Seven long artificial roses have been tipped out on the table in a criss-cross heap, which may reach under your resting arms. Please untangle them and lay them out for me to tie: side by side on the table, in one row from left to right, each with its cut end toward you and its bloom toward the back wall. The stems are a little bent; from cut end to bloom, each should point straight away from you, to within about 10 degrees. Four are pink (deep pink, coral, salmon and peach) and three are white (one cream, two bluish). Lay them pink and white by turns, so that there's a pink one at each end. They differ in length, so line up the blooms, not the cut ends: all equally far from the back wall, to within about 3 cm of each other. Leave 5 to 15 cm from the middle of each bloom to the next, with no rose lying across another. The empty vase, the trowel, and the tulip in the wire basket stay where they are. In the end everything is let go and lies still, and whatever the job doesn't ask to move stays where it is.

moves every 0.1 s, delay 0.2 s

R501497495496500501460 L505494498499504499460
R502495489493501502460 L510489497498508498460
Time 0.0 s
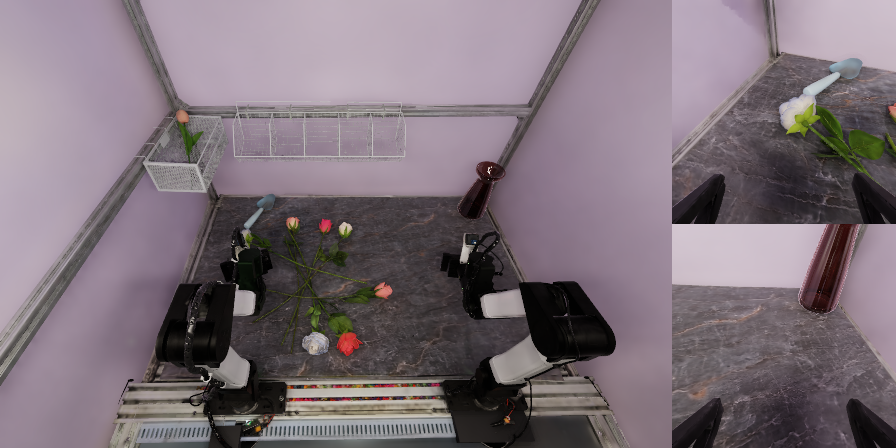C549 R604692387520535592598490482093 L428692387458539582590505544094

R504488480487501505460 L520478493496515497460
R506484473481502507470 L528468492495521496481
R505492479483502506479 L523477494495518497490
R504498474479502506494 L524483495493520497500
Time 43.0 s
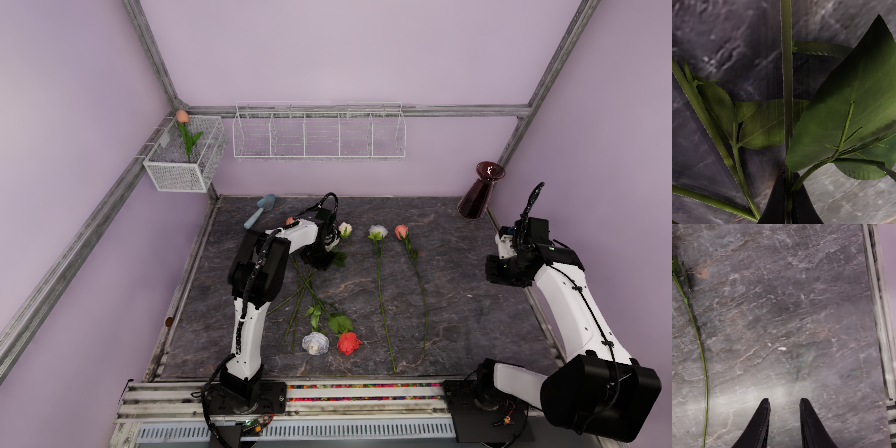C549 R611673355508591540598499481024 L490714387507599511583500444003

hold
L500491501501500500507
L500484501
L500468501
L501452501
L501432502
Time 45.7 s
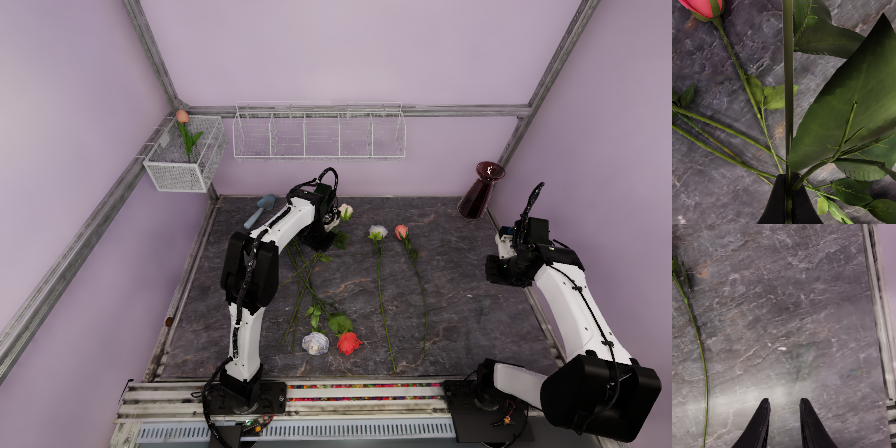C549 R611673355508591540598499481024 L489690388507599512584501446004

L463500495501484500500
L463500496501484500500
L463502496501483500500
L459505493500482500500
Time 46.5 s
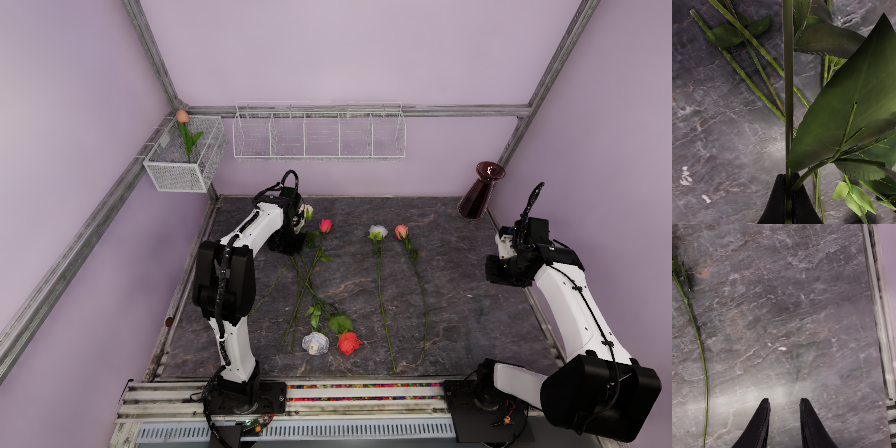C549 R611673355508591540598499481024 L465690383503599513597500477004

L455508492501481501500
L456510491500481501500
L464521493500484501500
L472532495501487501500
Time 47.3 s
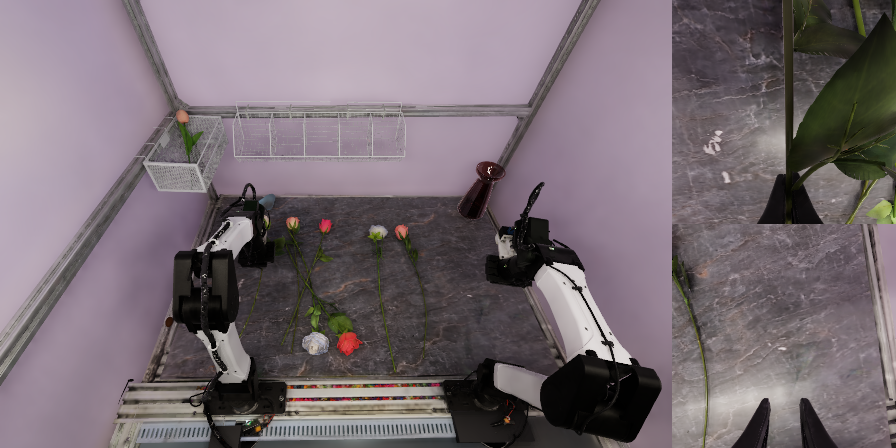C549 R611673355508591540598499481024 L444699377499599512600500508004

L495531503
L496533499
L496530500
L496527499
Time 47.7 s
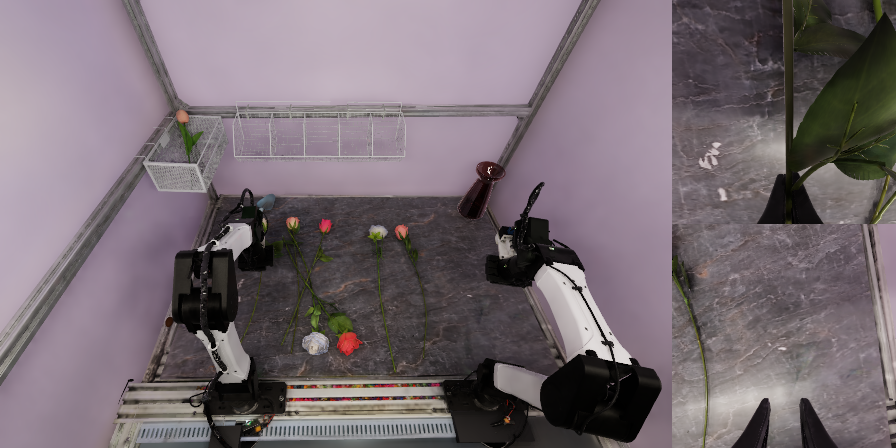C549 R611673355508591540598499481024 L443704379499599516600500509004

L496525499
L496524497
L496525496497499501500
L496525495496499501500
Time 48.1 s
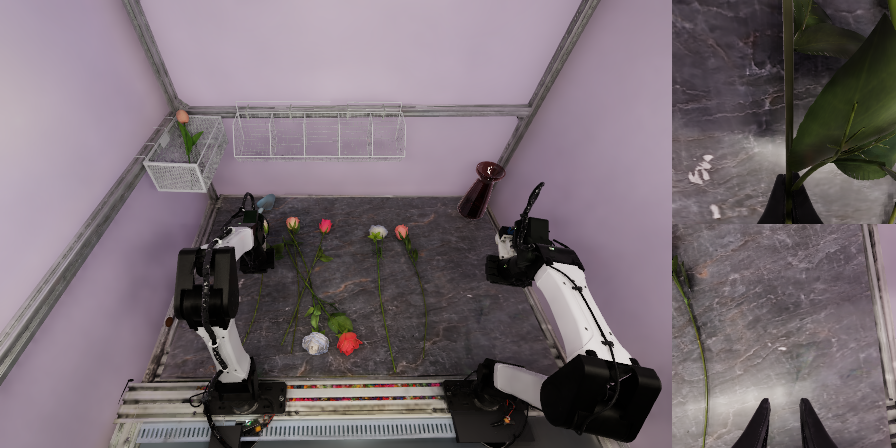C549 R611673355508591540598499481024 L443707380499599517600500509004

L496523495496499501500
L496520495497499501500
L496517494497499501500
L496516493497499501500
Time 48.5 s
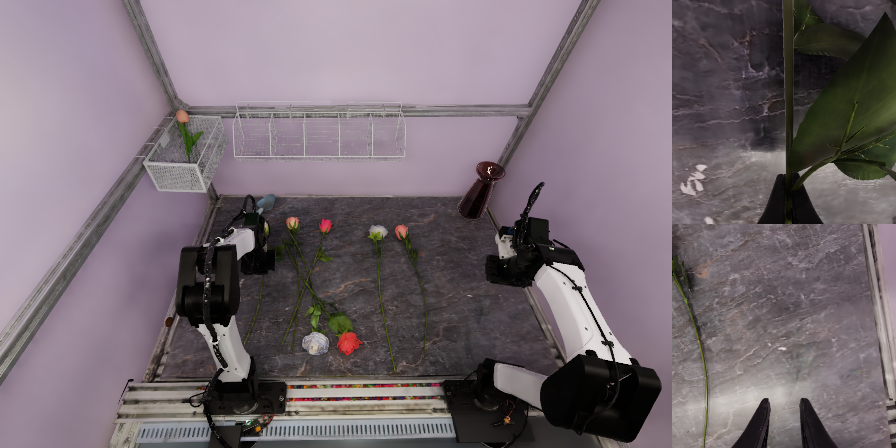C549 R611673355508591540598499481024 L443710381499599517600500509004

L496515493496499501500
L496515493496499501500
L496513494496499501500
L497508496
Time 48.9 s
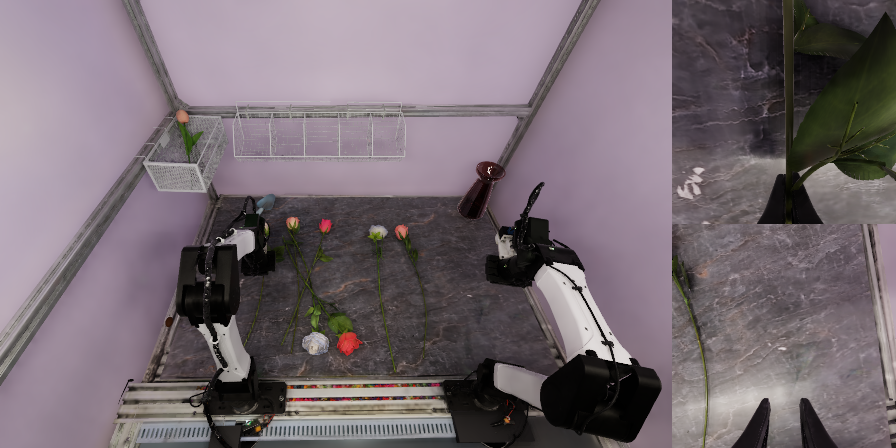C549 R611673355508591540598499481024 L443712380498599516600500509004

L498503498
hold
L500500500501500500521
L500500500500500500521
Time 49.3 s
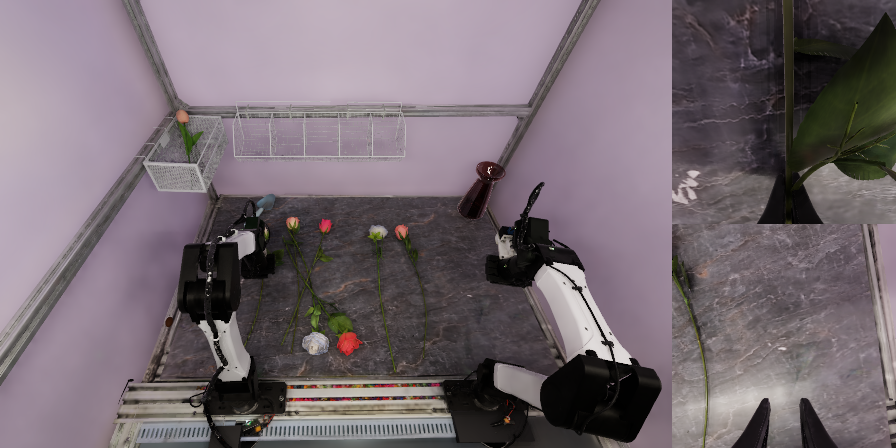C549 R611673355508591540598499481024 L442714379497599514600501510004

L500500500500500500513
hold
hold
hold
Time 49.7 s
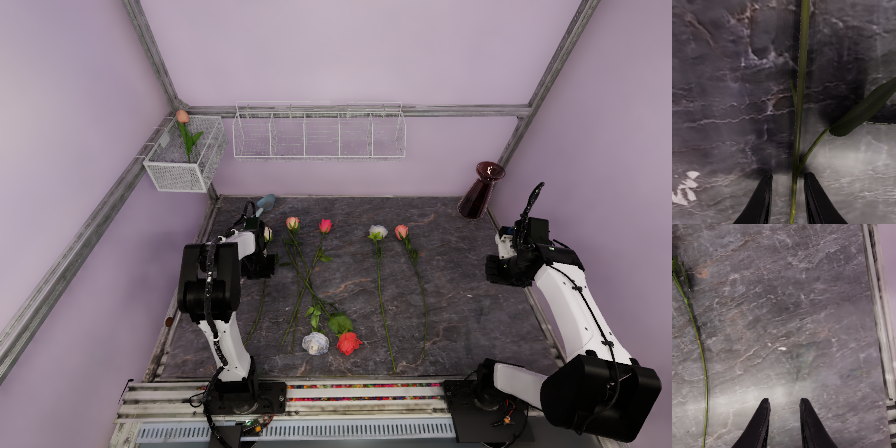C549 R611673355508591540598499481024 L442714379497599514600501510024

hold
hold
hold
hold
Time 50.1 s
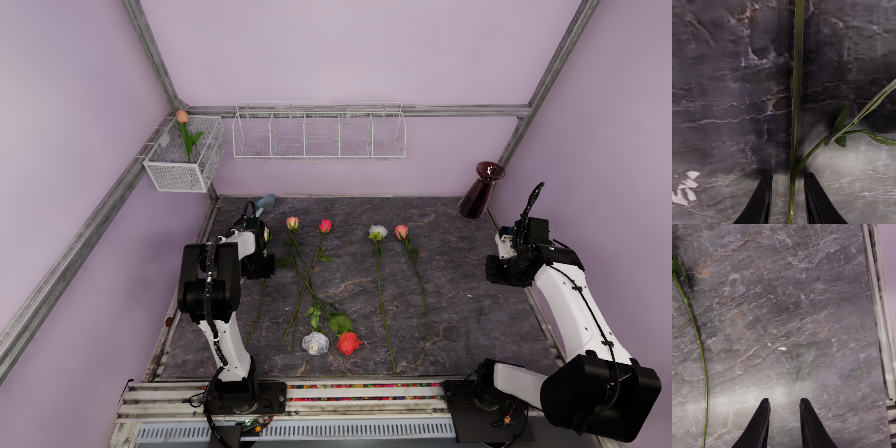C549 R611673355508591540598499481024 L442714379497599514600501510024

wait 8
L500487499
L501476498
L501453496501501500511
L502434494502501500511
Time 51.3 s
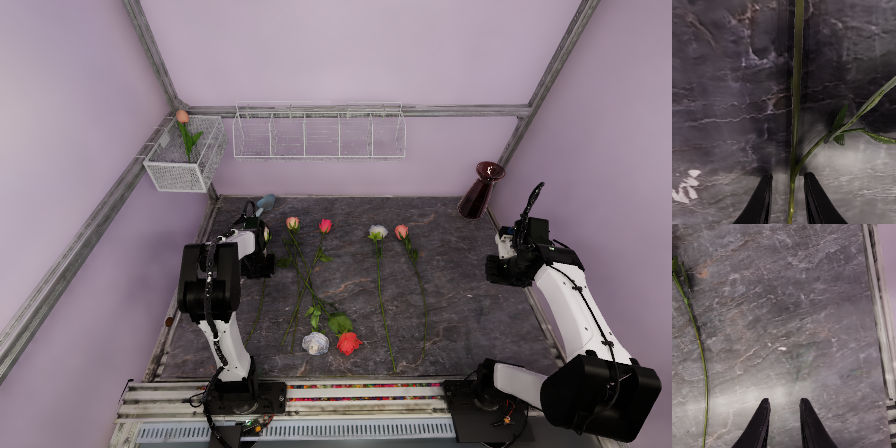C549 R611673355508591540598499481024 L442713379497599512600501510024

L508432490502509500506
L513442484501516500500
L519470477498523500500
L522490476497527500500
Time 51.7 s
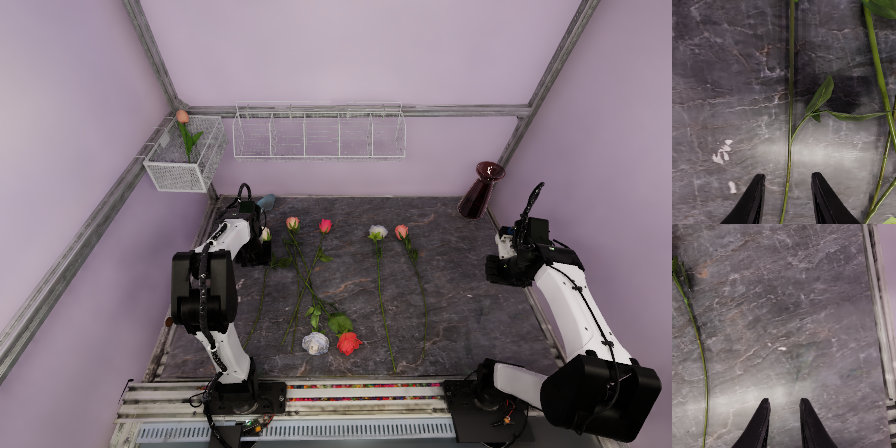C549 R611673355508591540598499481024 L442693380497598519600502506034

L526498479498530499500
L527500481500531498500
L527500482501532497500
L527499484502532497500
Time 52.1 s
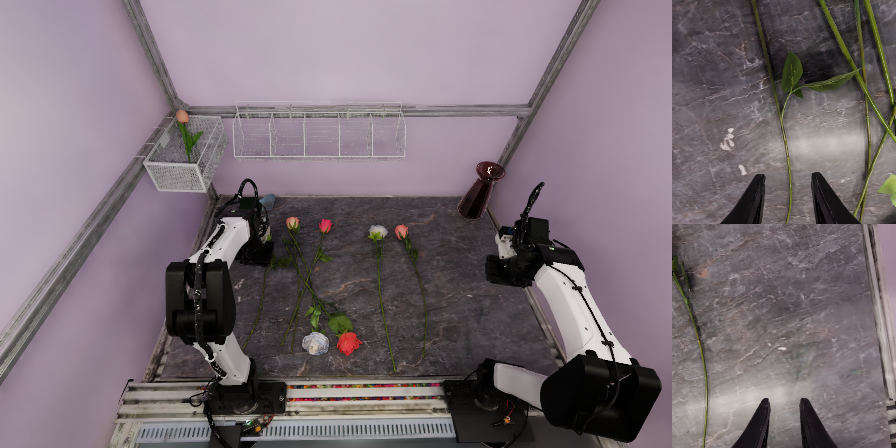C549 R611673355508591540598499481024 L446691374500599516598503482034

L528498486502532497500
L528499486502532497500
L528499486502532496500
L528499484502532496500
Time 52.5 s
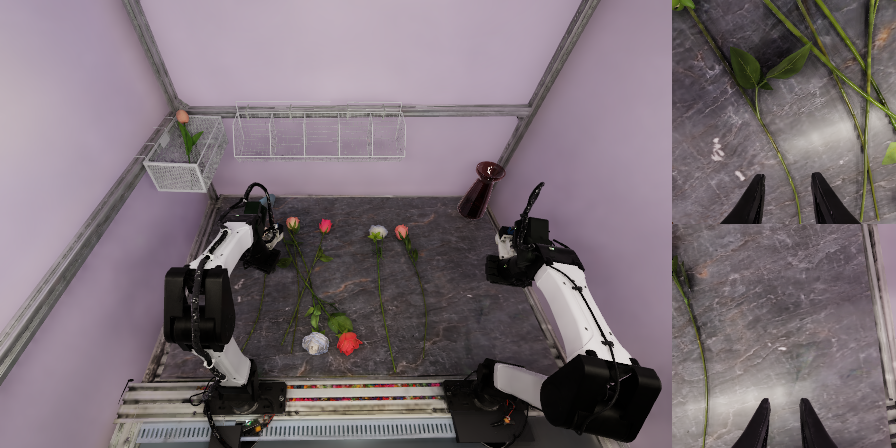C549 R611673355508591540598499481024 L453691371506599515588502452034

L528499484502532496500
L529499483502532495500
L528499483502532495500
L528499482501532495500
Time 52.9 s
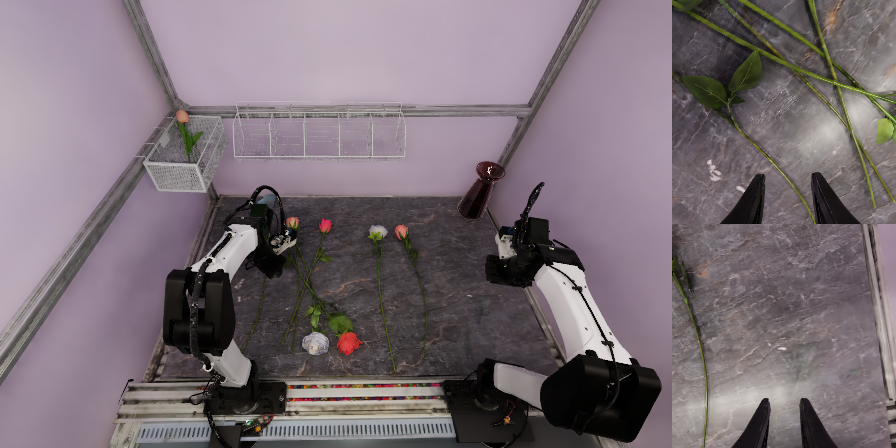C549 R611673355508591540598499481024 L458691368511598514574502432034

L528499481501532495500
L529499481501533495500
L528499480500533494500
L528499480500532494500
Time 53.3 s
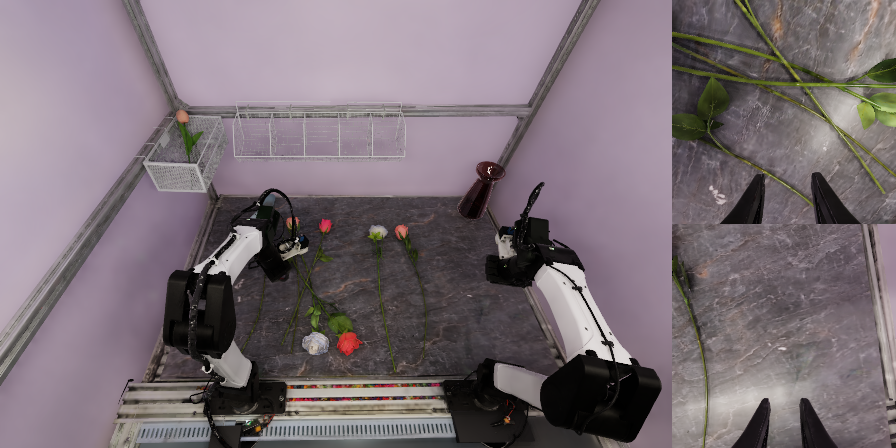C549 R611673355508591540598499481024 L463691365516598511552501414034

L528499480500532494500
L528499480499532494500
L528499480499532494500
L528500480499532494500
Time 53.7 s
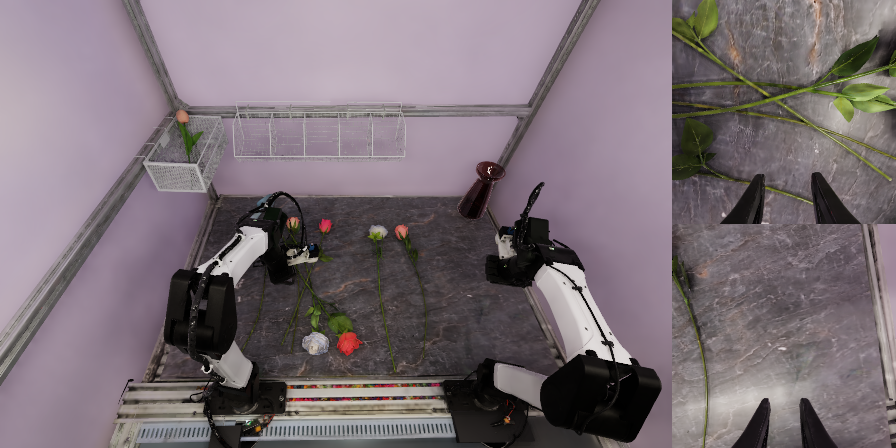C549 R611673355508591540598499481024 L469691362521598507525501403034

L528500482498532494500
L528500483498532494500
L528499483497531494500
L527499481497531494500
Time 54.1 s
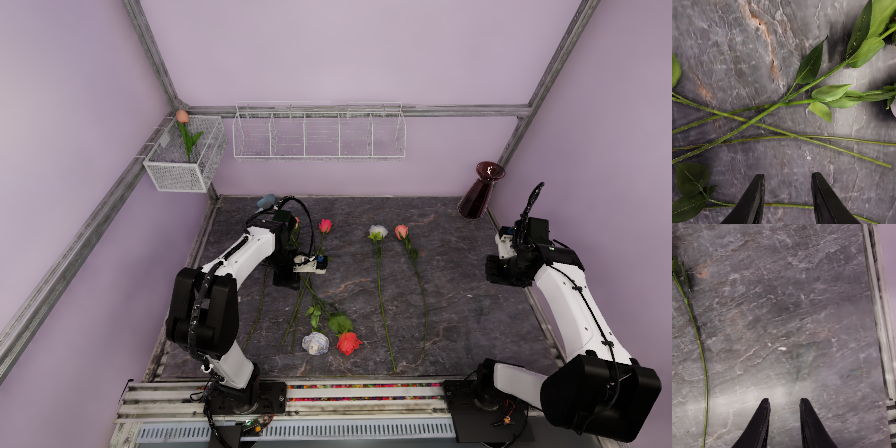C549 R611673355508591540598499481024 L474691358523597500496501400034

L527499481497531494500
L526500480496531494500
L526500480496531494500
L526499479495531494500
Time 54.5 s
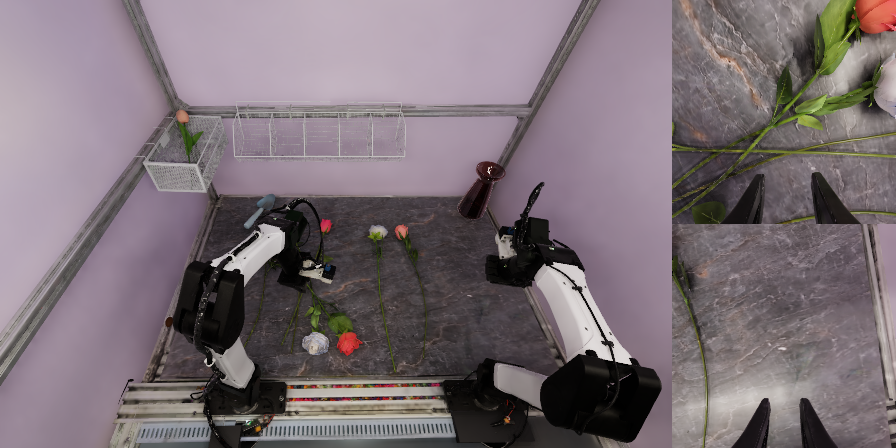C549 R611673355508591540598499481024 L480691356524597493468501405034

L526499478495531495500
L525499477494531495500
L524502476494531495500
L523505476493530496500
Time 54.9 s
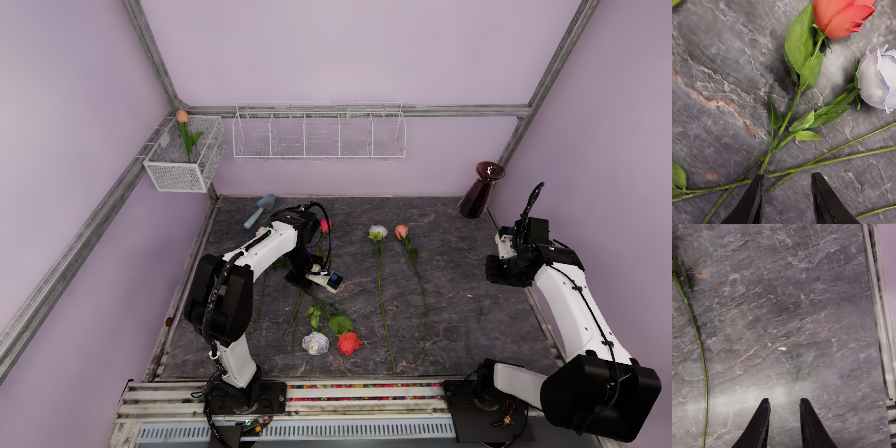C549 R611673355508591540598499481024 L486691353522596486442501418034

L517513479493523496500
L512518482494515496500
L507520485494509496500
L506519486495506497500
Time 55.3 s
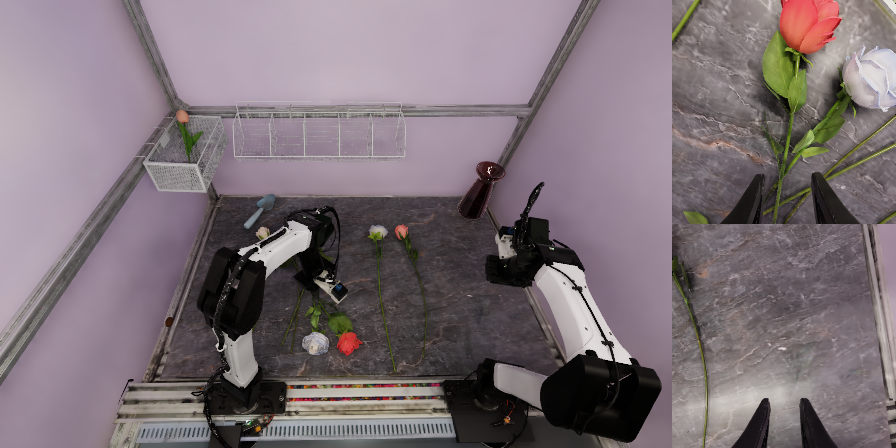C549 R611673355508591540598499481024 L491694351518596479425500434034

L507518488495505497500
L507516488495504497500
L507515487495504497500
L507515486495504497500
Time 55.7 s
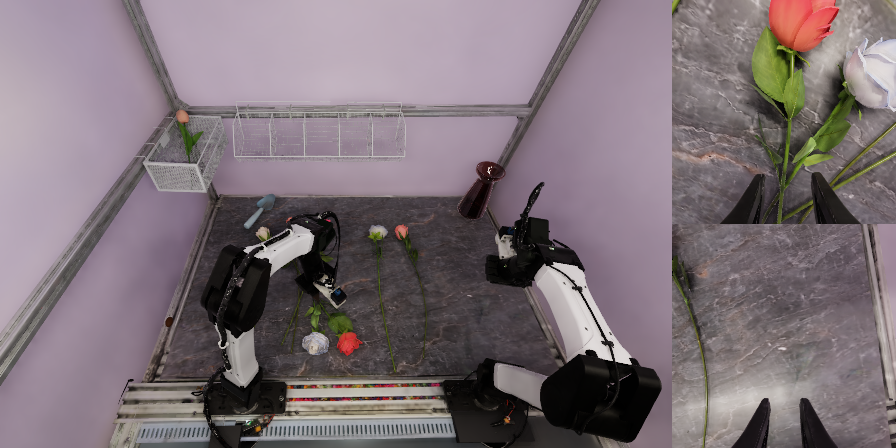C549 R611673355508591540598499481024 L491699351518596478423500436034

L507515486495504497500
L506514486495504497500
L506511487495503497500
L506508486495503497500
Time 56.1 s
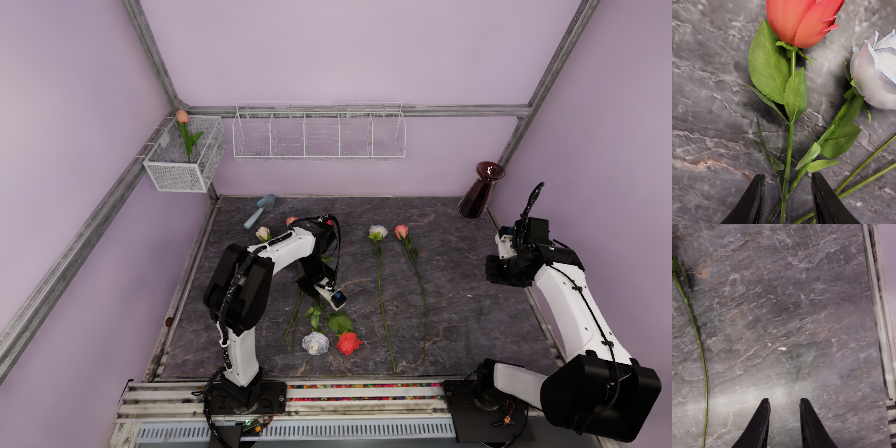C549 R611673355508591540598499481024 L491701350518596478422500437034

L506506486495502497500
L505505485494502498500
L505505485494502498500
L505504485494502498500
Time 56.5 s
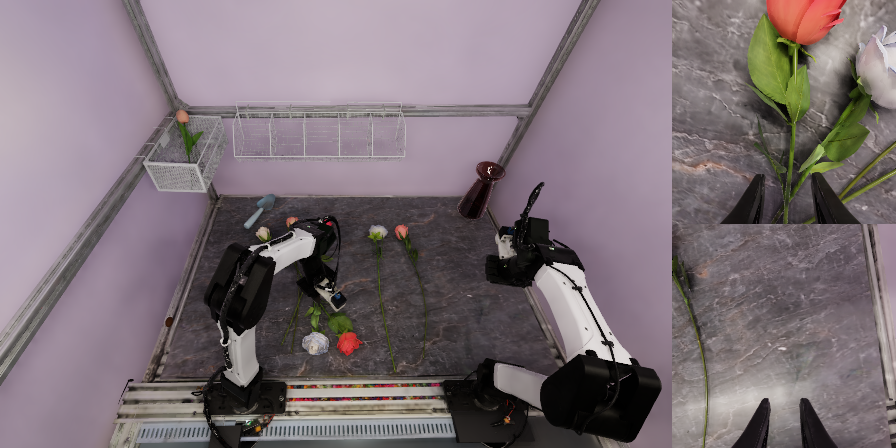C549 R611673355508591540598499481024 L491702351518596478422501438034

L504504487495502498500
L502502491496501499500
L501501495
L500500497
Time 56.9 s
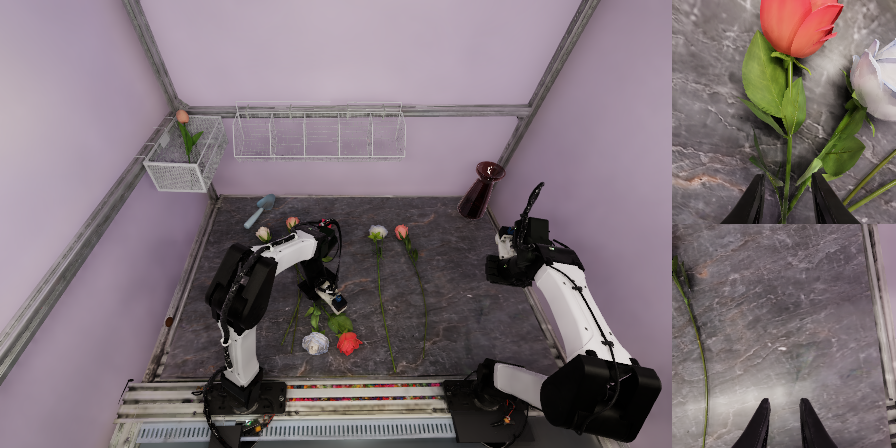C549 R611673355508591540598499481024 L492703348519595474421500439034

L499500498
L499500498
L499500498
L499500499
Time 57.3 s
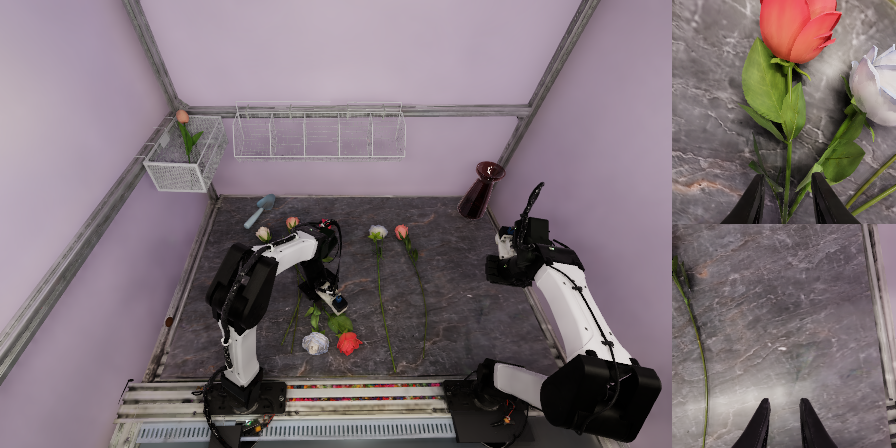C549 R611673355508591540598499481024 L493704347520594473421500439034

hold
hold
hold
hold
L501506499500501500500
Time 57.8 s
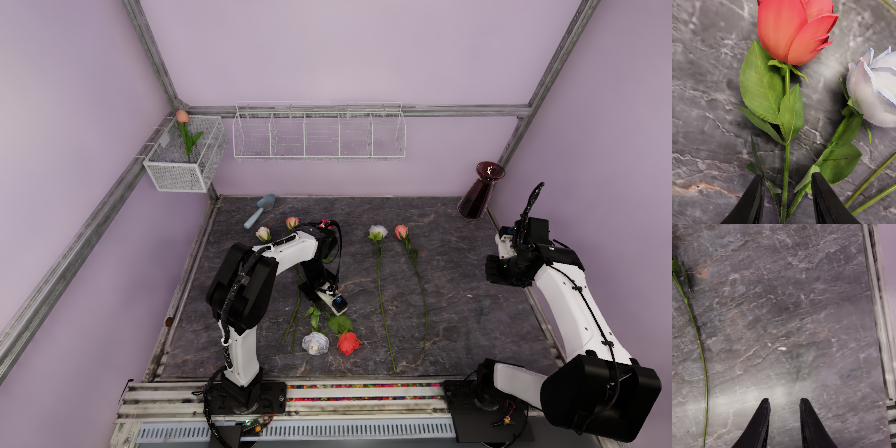C549 R611673355508591540598499481024 L492704347520594473421499439034

L502512498500502500500
L503517498500503500500
L505520500502503499500
L506519504503503498495
L505518506504502498495
L505515508504501498494
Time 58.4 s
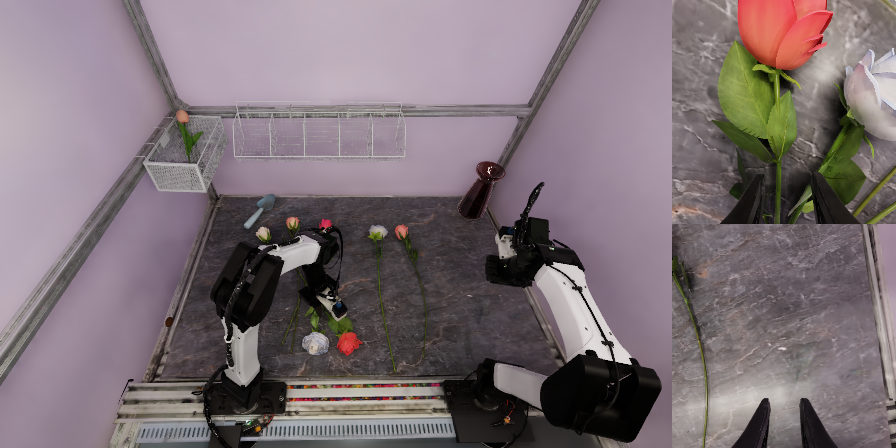C549 R611673355508591540598499481024 L492709344517594469419495441033

L504514508504501498494
L504511507504501498494
L504509507504501498494
L503506507503500498494
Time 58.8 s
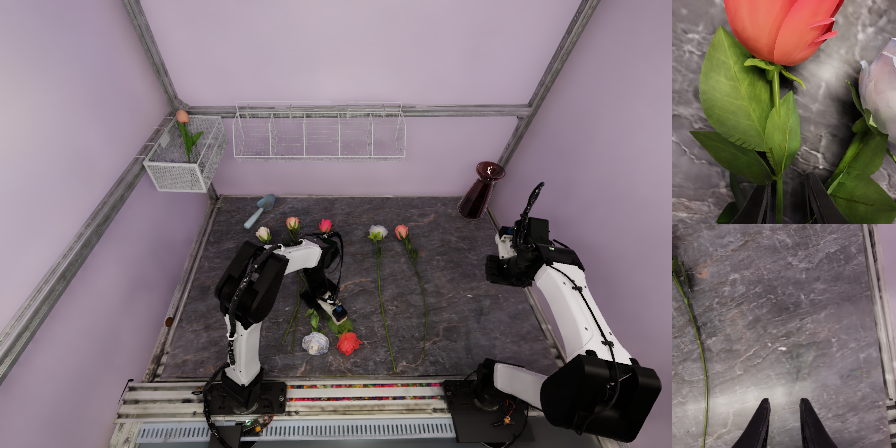C549 R611673355508591540598499481024 L493714344517594469419496442024

L503504506503500498494
L503503506503500499494
L503502505503500499494
L502502504502500499495
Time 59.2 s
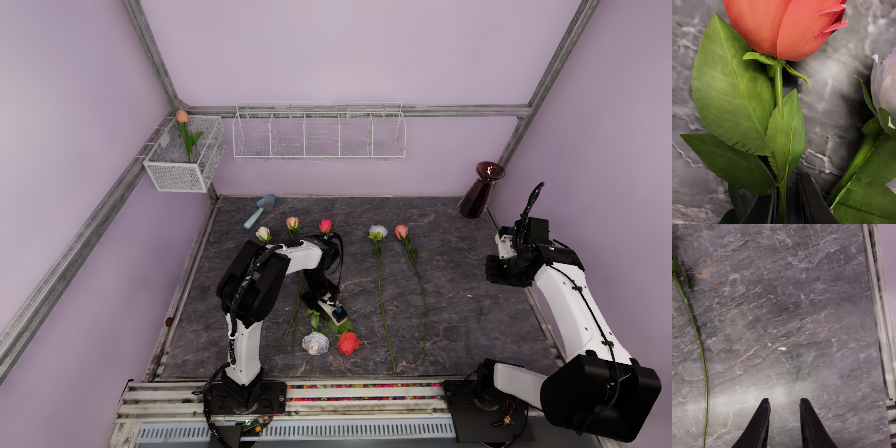C549 R611673355508591540598499481024 L493715345518594470419497442014

L501502504502500499495
L500502503502500500495
L500501503502500500495
L498501501501500501495
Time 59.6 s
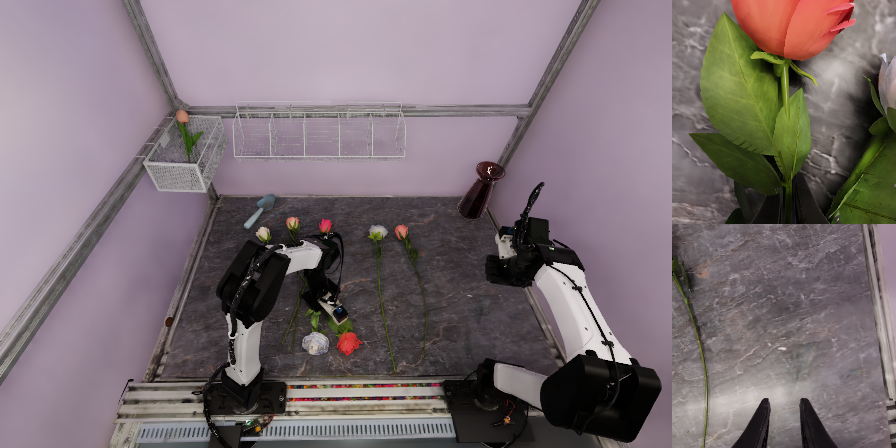C549 R611673355508591540598499481024 L494715346520594471419499442004

L498501501
L498501501
L498501501
L498501501501500501507
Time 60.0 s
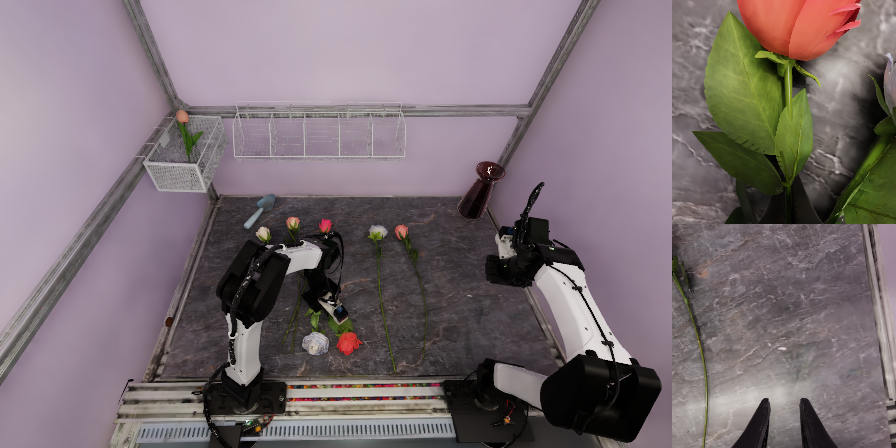C549 R611673355508591540598499481024 L494715346520594472419499442003

L498496501
L498491501
L498480501
L498468501
L499452501
L503438503
L504431502
L502430498
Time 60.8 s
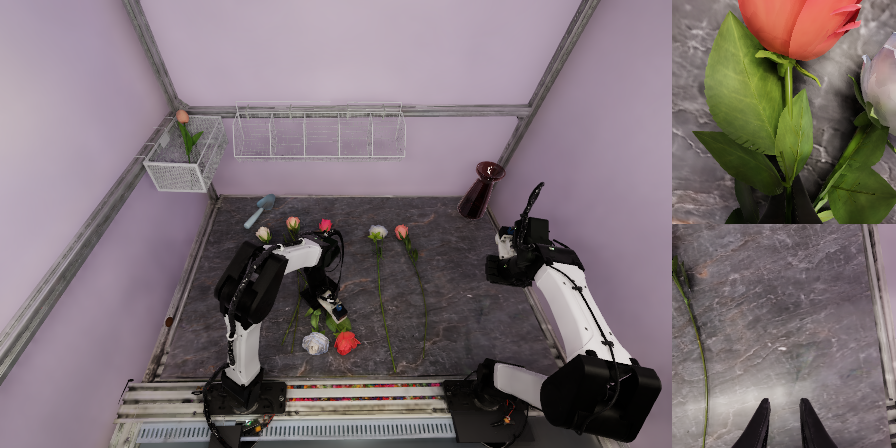C549 R611673355508591540598499481024 L493708347517595472419498442003

L500449493
L499467491497500499500
L498480490497500500500
L500484494
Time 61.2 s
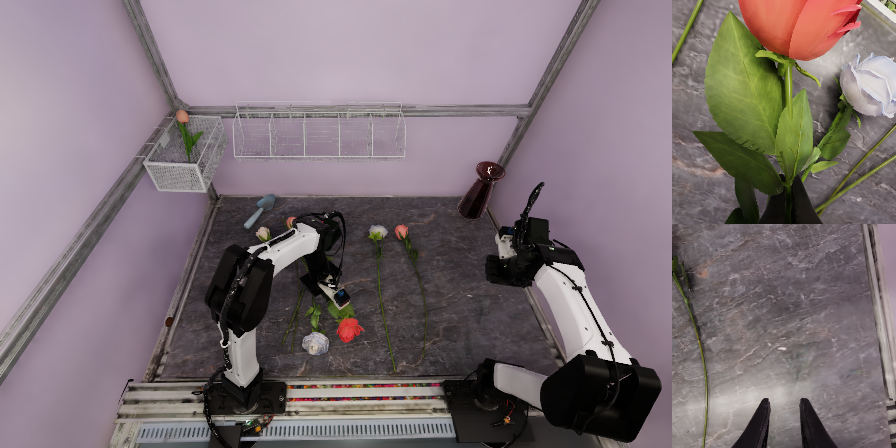C549 R611673355508591540598499481024 L493694347517595473418498442003

L502485497
L504485499500500497500
L504486499501500497500
L504489499501500497500
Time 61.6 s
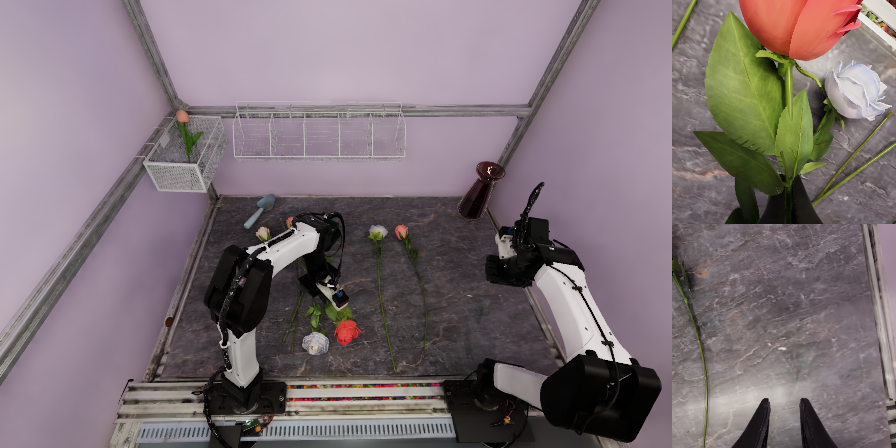C549 R611673355508591540598499481024 L493693346516594471418496442003

L503492498
L503496499
L503500500
L502501500
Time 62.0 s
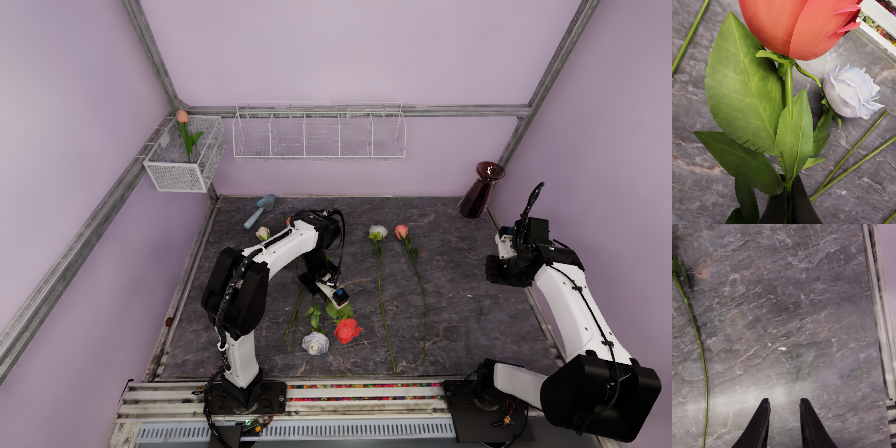C549 R611673355508591540598499481024 L493690346517595473418498442003

L502501501
L501502501
L501502501
L500502501
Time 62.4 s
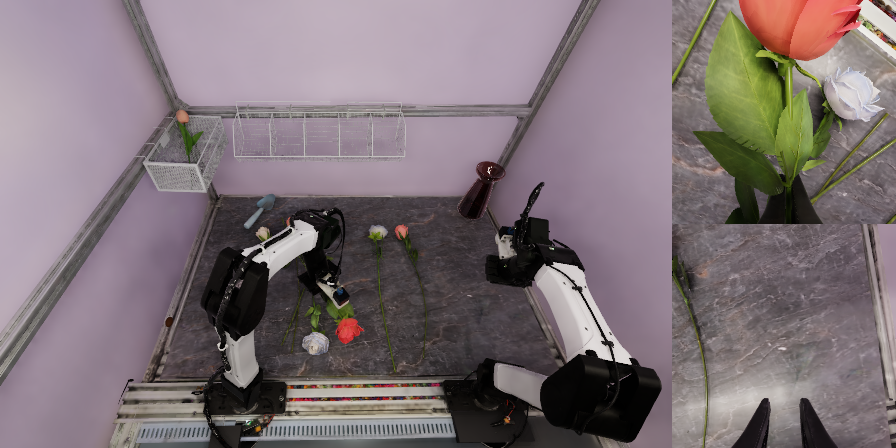C549 R611673355508591540598499481024 L494690346518594472418499442003

L500502501
L500502501
hold
L500502501
hold
L502501503500497500500
L503501505499493500500
L505501508499487501500
L507501512499482501500
L510501516499477501500
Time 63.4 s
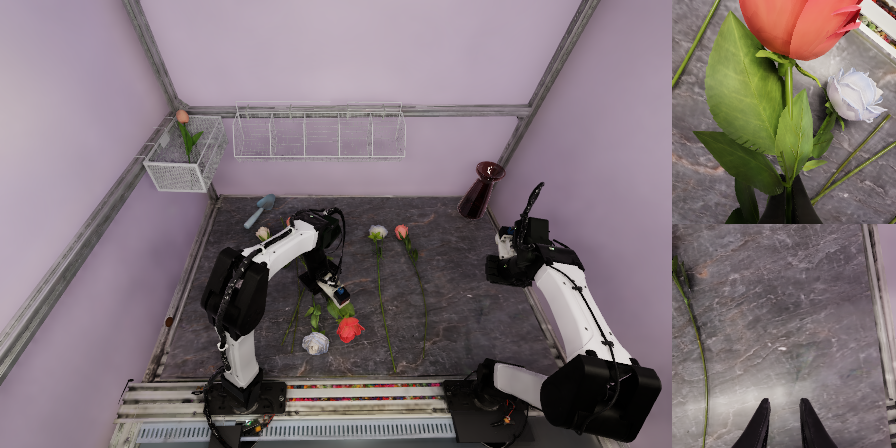C549 R611673355508591540598499481024 L494690346520594473421499439003

L511501519498474501500
L512502520498471501500
L512502521498470502500
L512502522498469501500
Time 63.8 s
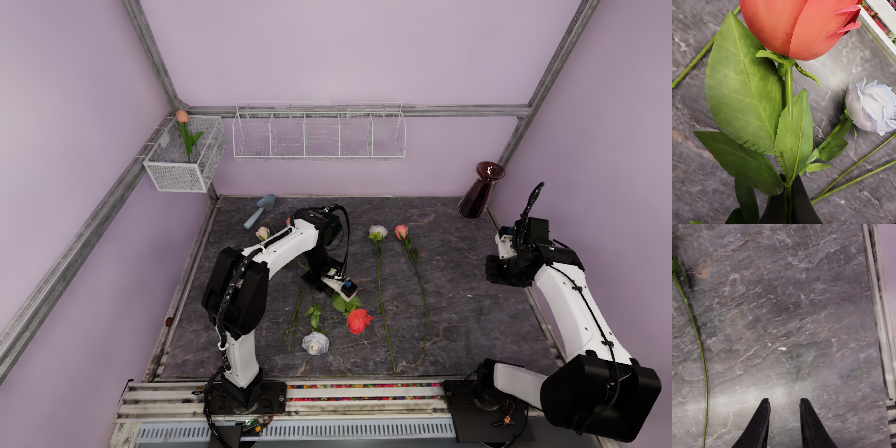C549 R611673355508591540598499481024 L497690350524594477435498424003

L512502523498469501500
L512502523498469501500
L512502523498469501500
L512502524498469500500
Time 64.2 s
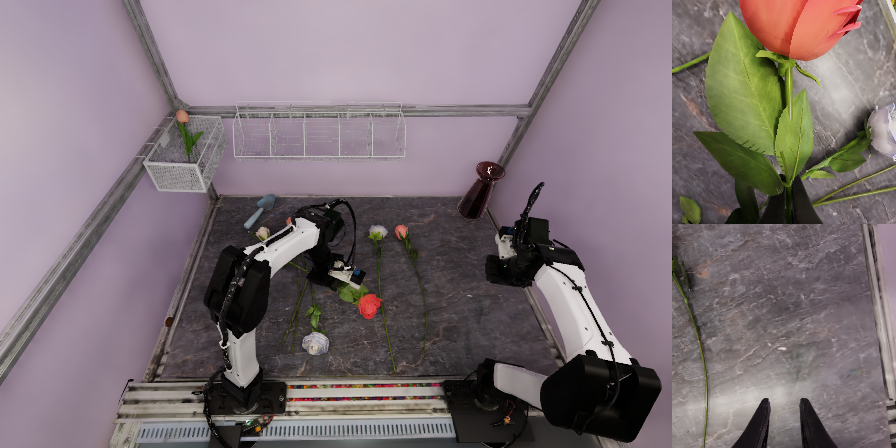C549 R611673355508591540598499481024 L501690354527595483459496409003

L513502524498469500500
L513502525498469500500
L513502525499469500500
L512502526499468501500
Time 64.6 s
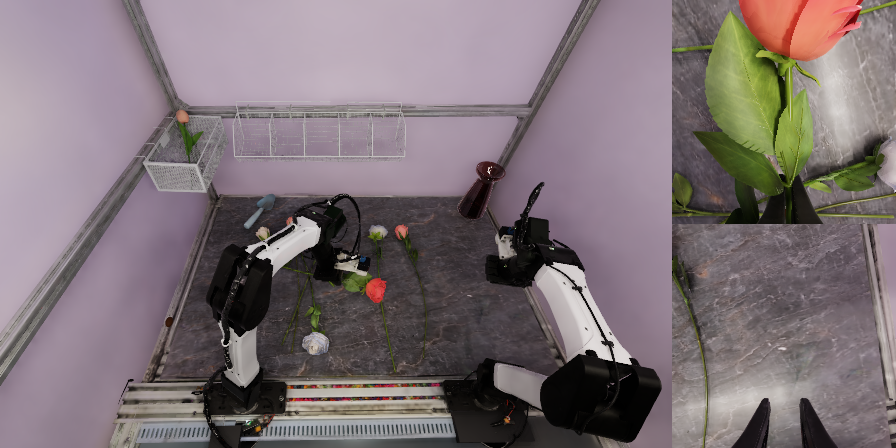C549 R611673355508591540598499481024 L504690359531595489486493401003

L512502526500469501500
L512502528500469501500
L511503528501469501500
L511502528501468502500
